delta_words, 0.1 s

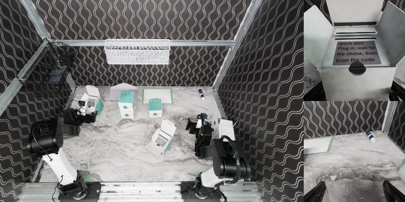R 285 800 492, 6 28 96, 99 7 -9, 92. L -413 834 582, 18 43 89, 98 -1 -19, 92. Camera 895, 1 78 63, 100 -1 0

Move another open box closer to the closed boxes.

R right 0 tipaway 0 L right 1 down 3 away 6 tipaway 0 open 1
